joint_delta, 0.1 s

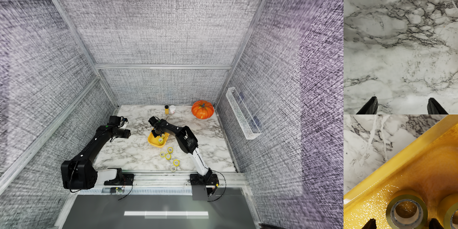R joints 47 129 103 -46 4 13, 359 54 38, 27 17 -95, 54 -84 0, 53. L joints 0 74 57 -50 4 7, 296 294 138, 40 -6 -91, -14 -99 0, 56. Camera -123 -70 878, 65 0 -76, 0 -100 0

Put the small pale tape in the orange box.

R526345410460489464499 L500500500500500500499
